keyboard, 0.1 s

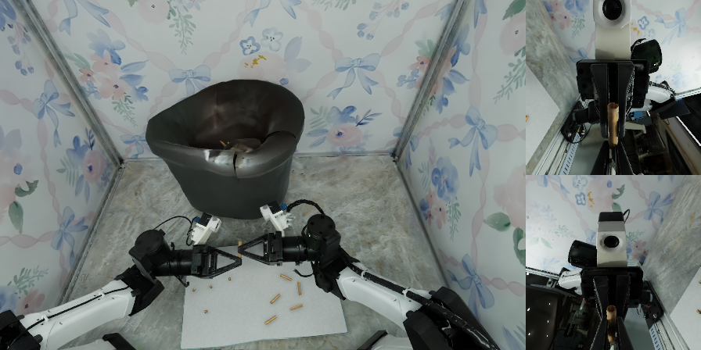R -71 625 319, -100 1 0, 1 95 30, 6. L -90 633 294, 100 0 0, 0 -95 -30, 6. Camera 876, -3 75 66, 100 4 0

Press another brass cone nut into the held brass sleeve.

R> x6 L> x4
